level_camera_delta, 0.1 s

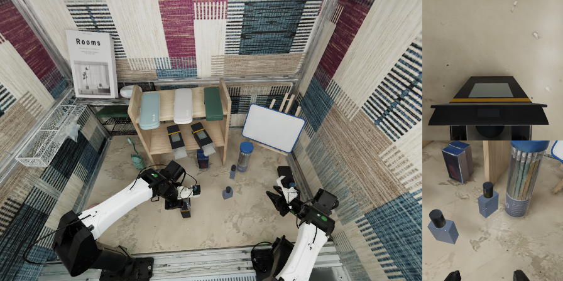R 249 691 308, -52 41 75, 82 0 58, 37. L -130 772 295, 30 95 4, 13 0 -99, 37. Camera 900, 0 77 64, 100 0 0

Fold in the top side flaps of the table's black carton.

R500500500500500500491 L500508501500500500494
